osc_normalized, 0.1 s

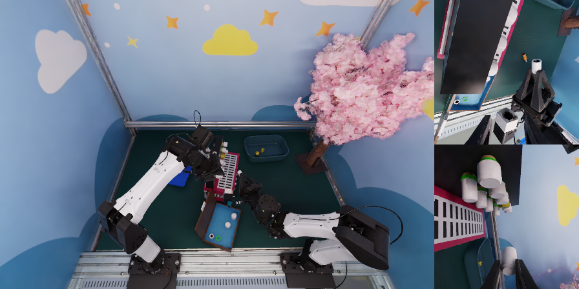R 281 -49 207, 94 35 -3, 8 -13 99, 18. L 253 53 267, 10 -52 -85, 20 -83 53, 38. Camera -131 65 903, 65 -1 -76, -1 -100 1

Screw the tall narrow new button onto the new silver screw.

[0.052, -0.004, -0.018, -0.015, -0.022, 0.070, 1.00, 0.007, 0.083, -0.005, -0.076, 0.032, 0.038, 0.40]
